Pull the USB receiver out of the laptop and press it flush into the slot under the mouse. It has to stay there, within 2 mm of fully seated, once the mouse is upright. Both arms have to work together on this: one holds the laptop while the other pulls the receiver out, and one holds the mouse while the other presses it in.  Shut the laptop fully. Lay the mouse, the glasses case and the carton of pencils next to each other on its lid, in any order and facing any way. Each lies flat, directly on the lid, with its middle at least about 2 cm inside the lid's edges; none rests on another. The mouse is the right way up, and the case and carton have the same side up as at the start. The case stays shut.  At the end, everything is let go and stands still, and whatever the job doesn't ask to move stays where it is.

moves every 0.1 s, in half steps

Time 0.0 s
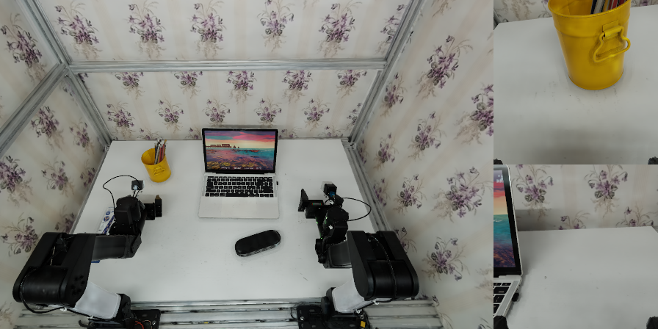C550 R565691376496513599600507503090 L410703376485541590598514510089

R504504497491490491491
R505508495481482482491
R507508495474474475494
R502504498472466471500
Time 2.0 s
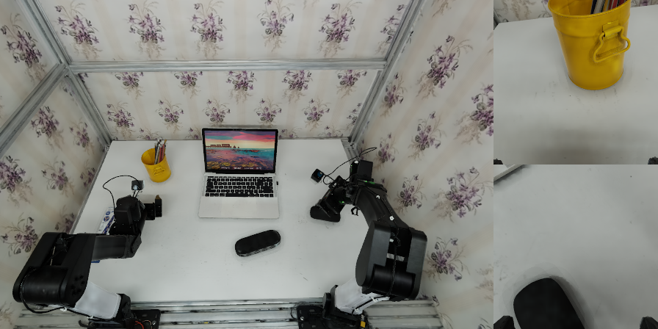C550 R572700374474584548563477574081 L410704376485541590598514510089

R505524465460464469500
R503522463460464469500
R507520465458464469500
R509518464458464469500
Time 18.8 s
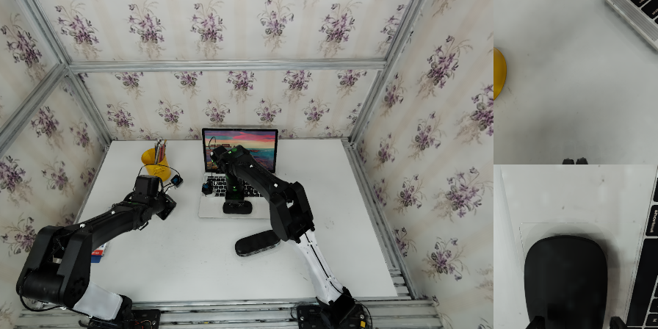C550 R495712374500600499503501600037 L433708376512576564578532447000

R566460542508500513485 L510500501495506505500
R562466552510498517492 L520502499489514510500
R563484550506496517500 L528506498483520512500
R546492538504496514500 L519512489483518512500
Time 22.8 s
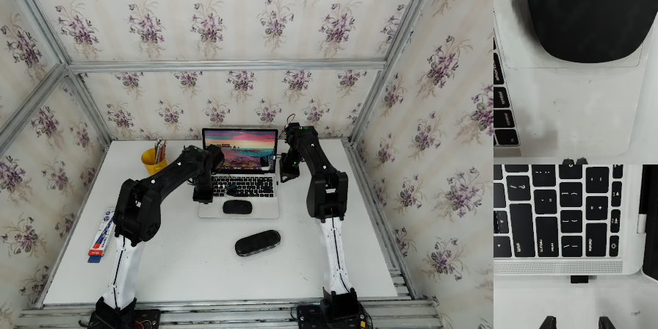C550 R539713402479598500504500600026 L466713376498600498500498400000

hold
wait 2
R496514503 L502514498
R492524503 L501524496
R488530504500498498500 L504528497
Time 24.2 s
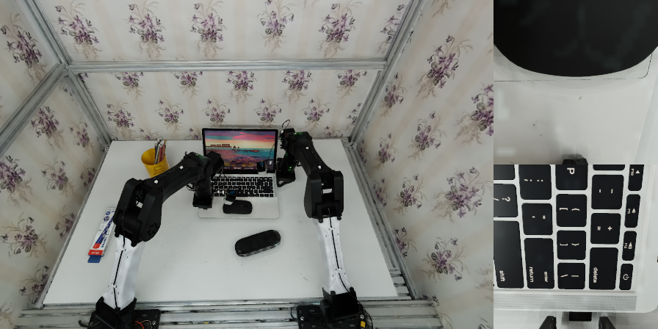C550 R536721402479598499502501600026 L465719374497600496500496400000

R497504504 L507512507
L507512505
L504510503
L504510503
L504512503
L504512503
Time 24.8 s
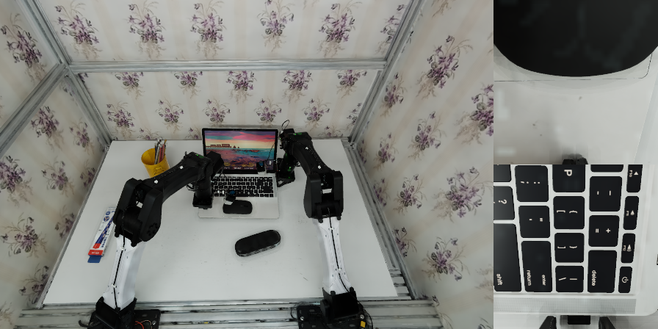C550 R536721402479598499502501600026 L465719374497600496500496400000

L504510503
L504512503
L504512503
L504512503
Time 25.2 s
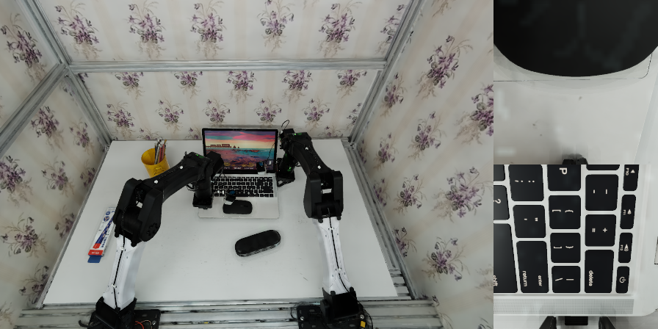C550 R536721403480598500503500600026 L465719374497600496500496400000

L504510503
L504512503
L504512503
R498498498498500502474 L504510503
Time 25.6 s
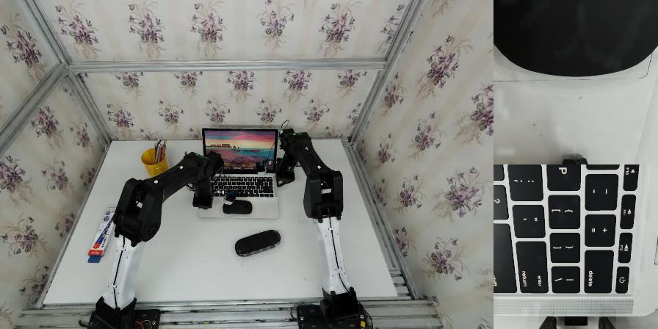C550 R536721403480598500503500600020 L465719374497600496500496400000

R498498498500500502474 L504510503
R498498498498500502488 L504512503
R498498500500500502488 L505510505
R498498500500500502488 L504512503
L506510503
L505512505
R510498501500500498490 L504512503
R522500499499500494490 L506510503
R536500499499500490490 L504512503
R546502500500500486490 L504512503
R544502498500500486490 L506512503
R550502497500500484490 L504512503
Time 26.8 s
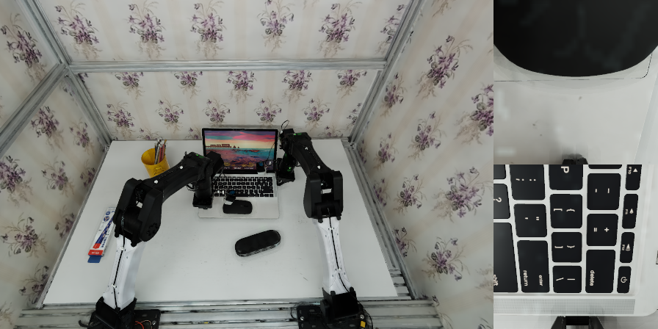C550 R536721403480598500502500600013 L465719374497600496500496400000

R556502498498500484490 L504510503
R558502498498500484490 L504510503
R562502498498502484490 L504510503
R568500497498502484490 L507512505
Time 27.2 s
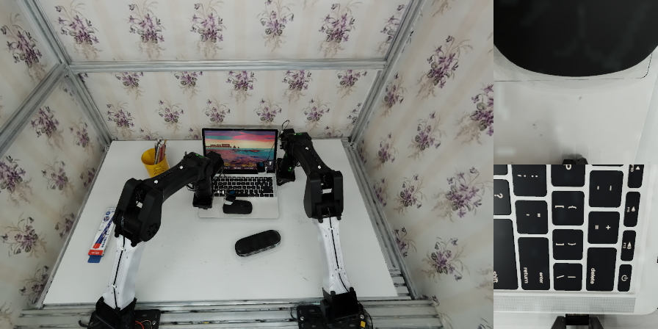C550 R536721403480598500501500600013 L465719374497600496500496400000

R568500497498502484490 L507512505
R570498497498504484490 L505512505
R560496496498502486490 L507512505
R542492496500500488490 L507510505
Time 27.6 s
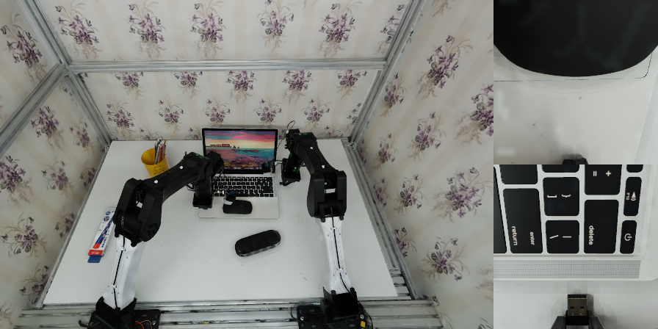C550 R542722403484599500503501600013 L465719374497600496500496400000

R532490496501498490490 L504510503
R527490494499500492490 L507510505
R527490494499500492490 L507512505
R528490496499500492490 L507512505
R528490496499500492490 L507512505
R525490495499500492490 L505510505
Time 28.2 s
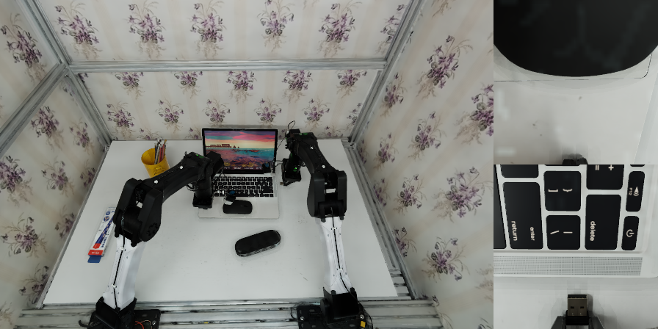C550 R543722403484599500502501600013 L465719374497600496500496400000

R524490495499500492490 L505510505
R520490497499502494490 L504512503
R514490498 L507510505
R510490499 L507510505
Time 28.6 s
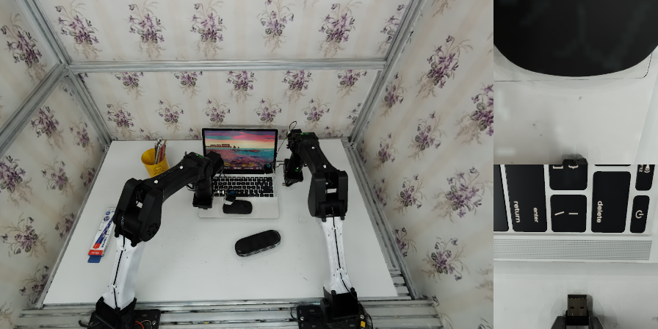C550 R545722402487599499502502600013 L465719374497600496500496400000

R506490501 L505512505
R502492502 L507512505
R502492502 L507510505
R500492502 L505510505
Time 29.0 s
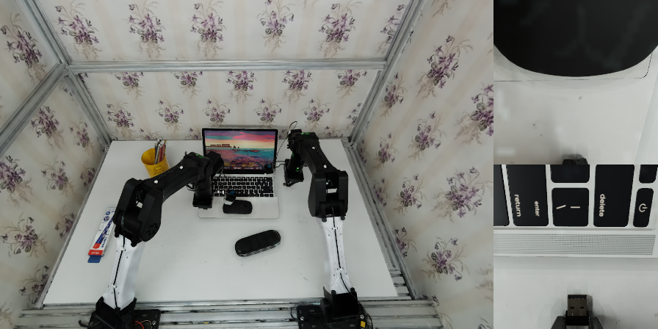C550 R546722402488599498502502600013 L465719374497600496500496400000

R498492502 L505512505
R499492504 L507512505
R497492504 L507512505
R495492505 L507510505
R495492505 L504510503
R495492505 L507510505
R495492505 L507512505
R495492505 L507512505
R495494505 L507510505
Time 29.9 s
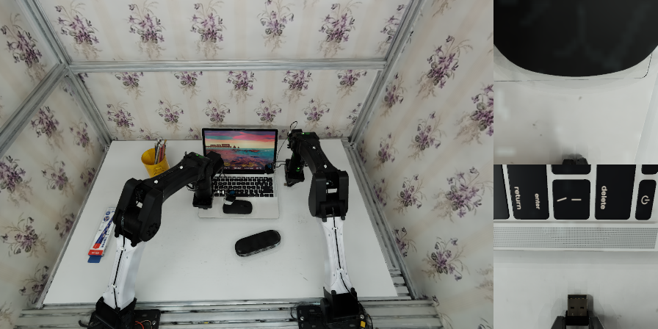C550 R547722402489599498503502600014 L465719374497600496500496400000

R495494505 L505512505
R497496504 L507510505
R496498503 L507510505
R496498503 L507510505
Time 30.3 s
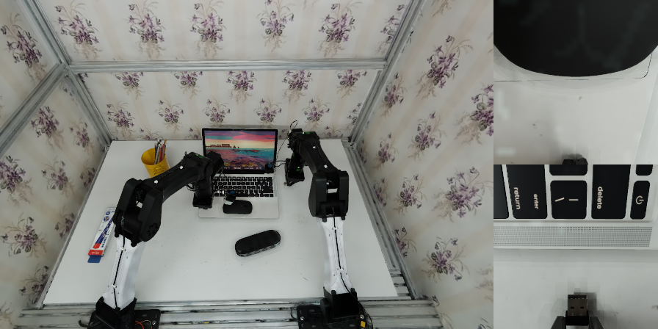C550 R547721402488599499503501600014 L465719374497600496500496400000

R496500501 L507512505
L507510505
L507512505
L505512505
L507510505
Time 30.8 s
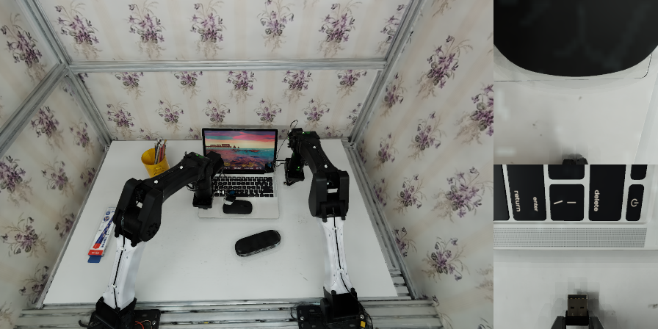C550 R547721403488599499503501600014 L465719374497600496500496400000

R500504500 L506510503
R500504498 L504512503
R500504498 L505512505
R500480498502500500490 L507484505
R502456498504500501490 L504456503
R502434498506500501490 L539430505505500495540
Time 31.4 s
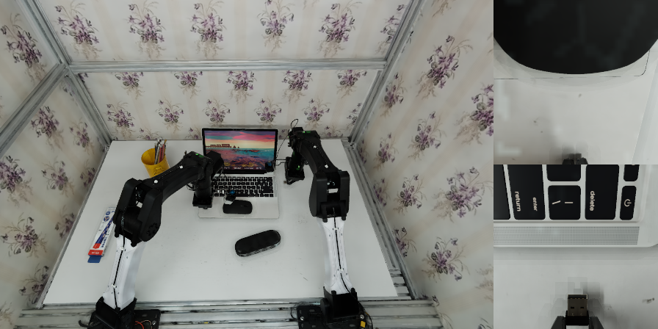C550 R547718403487599501503499600014 L466717374497600497500497400006

R502420498508500501490 L571408503509500495540
R500430498506498501490 L582426497507500495540
R499450494 L569462487502496498540
R501470492500500500490 L542492482496494501535
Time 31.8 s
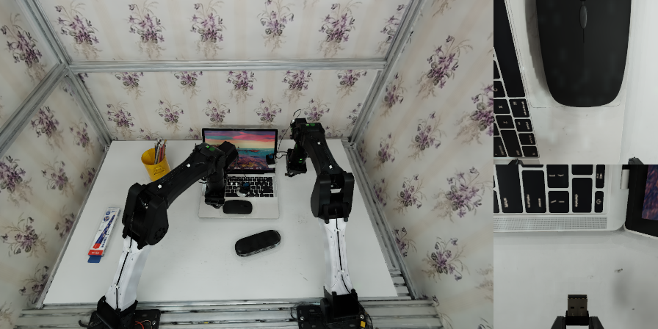C550 R546708404487599507503494600014 L479706375500600503495503400071

R501482490 L527502488496490501516
R501486490 L522494499500490498500
R501484492 L527486502503492496500
R501482496 L527486502505494495500
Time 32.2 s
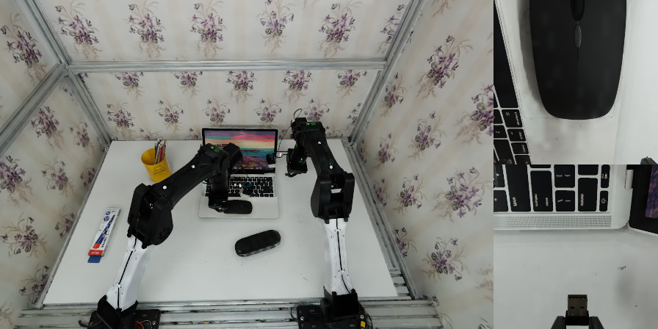C550 R546707403487599506503495600014 L482707374500600502498502400079

R502480498 L526488500503496496500
R502484498 L527490502503496496500
R501488496500500500490 L527490504503496496500
R501494496 L521492503503496496500
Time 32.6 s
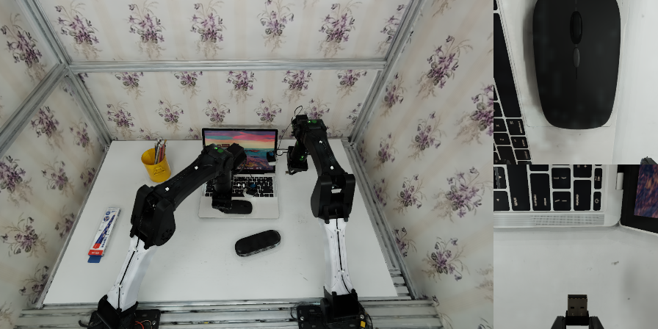C550 R546704404486599507503493600014 L485706374500600503498503400079

R499498494 L514494502504496497500
R499500494 L509494505502496498500
R499502494 L507494505502496498500
R501502496 L507492505502496498500
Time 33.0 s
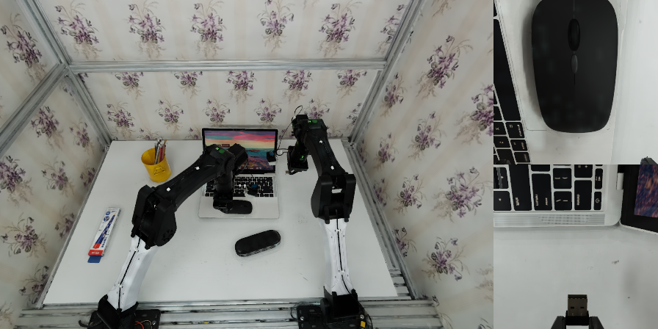C550 R546703403486599507503493600014 L485706373500600503498503400079

R501502496 L507492505504496497500
R501502496 L507494505
R499502496 L504496503
L504496503
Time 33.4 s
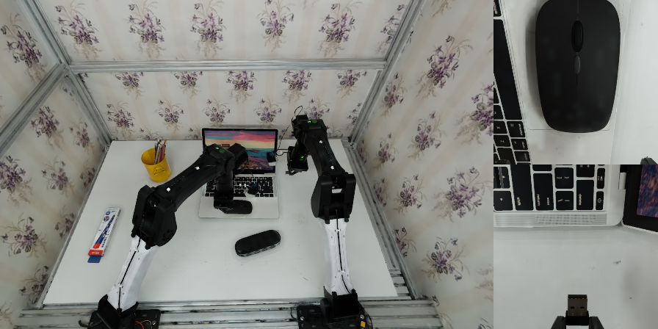C550 R546704403487599507503493600014 L486706373501600503499503400079

L504496503
L503496504
L503496504
L501496504
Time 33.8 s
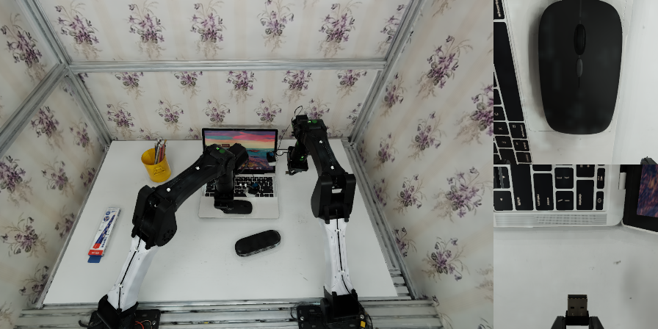C550 R546704403487599507503493600014 L486706374501600504500504400079

L500496502
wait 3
L520506499496502501500
L540516497492504503500
L536520495493504505500
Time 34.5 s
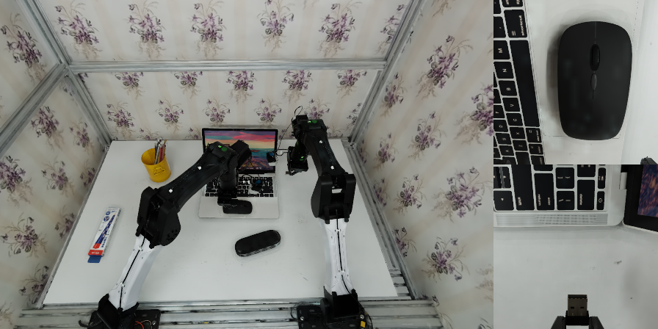C550 R546704403487599507503494600014 L491704377504600507498507400079

L513548480485502510500
L489560475482498513500
L486548484485498510500
L484550488487498508500
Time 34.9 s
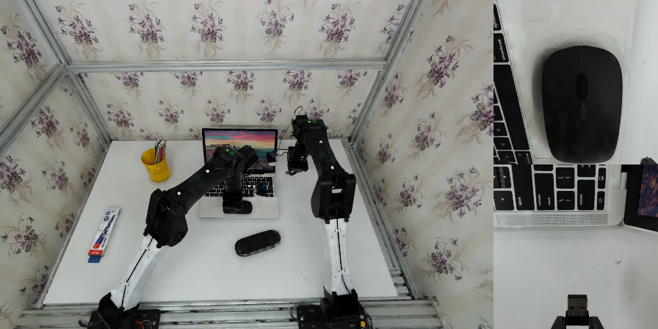C550 R546704403487599507503494600014 L493709374501600503496503400079

L487552490489498508500
L489552493491498505500
L492544497494498503500
L494534499494498503500
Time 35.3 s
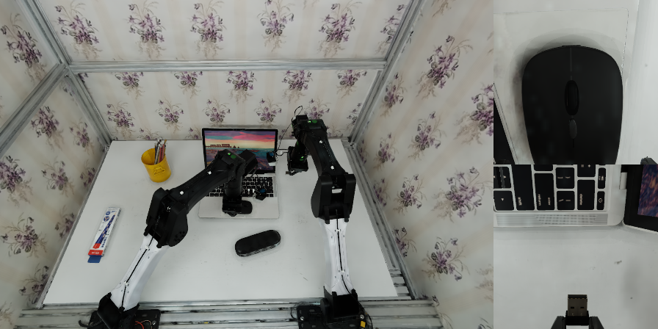C550 R546704403487599507503494600014 L492713373499600501496501400079

L494532499494498503500
L496528501
L494534501
L494536499494498503500
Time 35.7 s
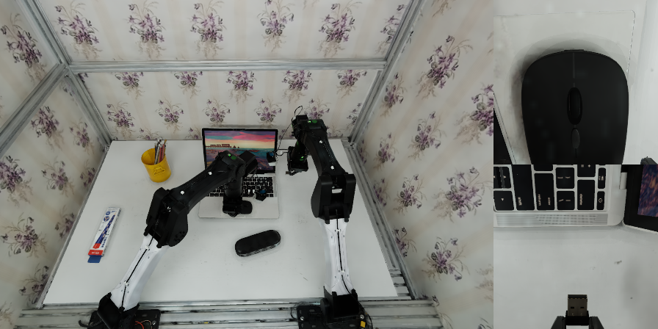C550 R546704403487599507503494600014 L493715374499600501496501400079

L492534497494498503500
L492528497494498503500
L491526495493498505500
L491522495494498503500
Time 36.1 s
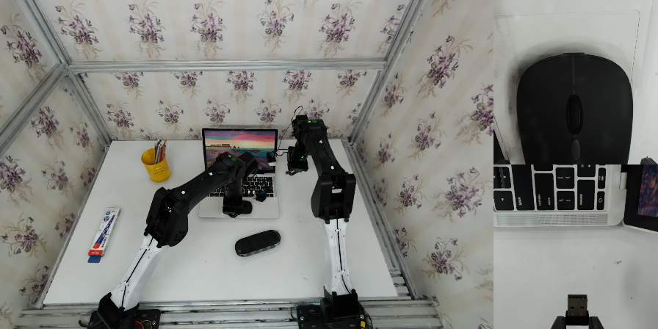C550 R546704403487599507503494600014 L493717374499600501496501400079

L492520497494498503500
L492518497494498503500
L494514497496498503466
L494510497496498503466
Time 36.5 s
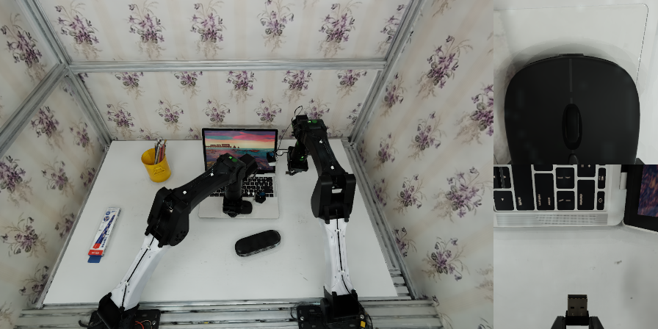C550 R546704403487599507503494600014 L492719373498600499497499400061

L496502499498498500481
L496500499498500500490
L496500499498500500490
L498500498498500500490
L498500498
L498500498
hold
L497500496
L498500498
L498500498
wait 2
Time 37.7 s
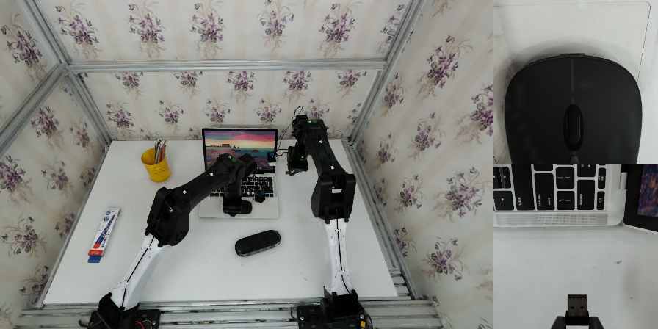C550 R546704403487599507503494600014 L492719373498600499498499400056

hold
hold
hold
R487490480497498508490 L500486498
R474480459496496519490 L500468500504500497490
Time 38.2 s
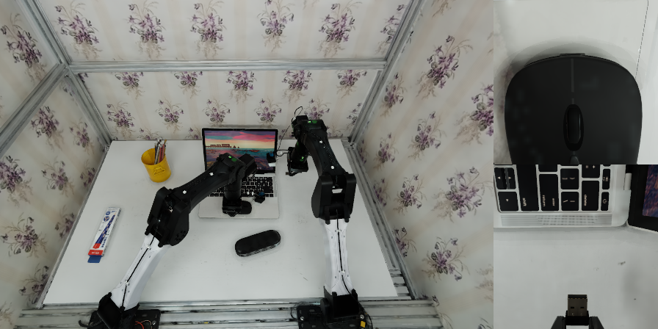C550 R546704401485599504503496600014 L491719373497600497498497400056

R464468446498494527490 L502454502507500495490
R457458451502492532490 L507442505513500490490
R450458456505492534490 L507418493515500480490
R448466457503492534490 L505396477518498469490
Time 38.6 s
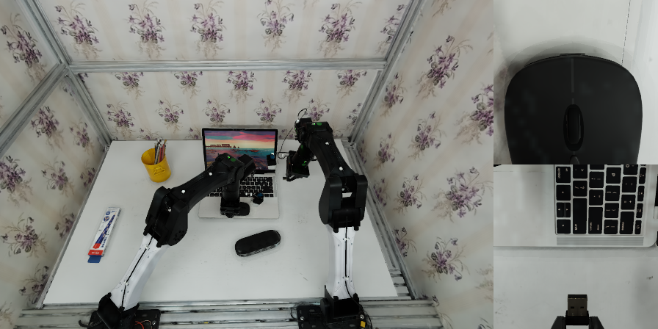C550 R541697390472596502502499600014 L489718370496600495498495400056

R447472453501490534490 L510386472520498453490
R447472453501490536490 L524384481524496438490
R447470451501490536490 L533398488525496432490
R445466451501490538490 L537412489523496430490
